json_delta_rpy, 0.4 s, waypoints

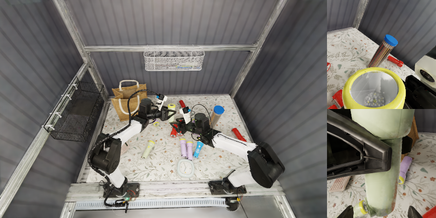R 333 -18 203, 54 78 -31, 68 -62 -38, 57. L 383 -3 251, 30 -94 -19, -80 -35 49, 43. Camera -120 57 903, 62 -1 -78, -2 -100 -1

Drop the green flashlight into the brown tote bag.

{"right": {"position": {"x": -47.0, "y": -55.5, "z": -34.1}, "rotation": {"roll": -4.3, "pitch": 18.8, "yaw": -19.7}}, "left": {"position": {"x": 92.4, "y": 121.1, "z": 90.0}, "rotation": {"roll": 12.1, "pitch": -3.1, "yaw": 21.7}, "grip": 0.00}}
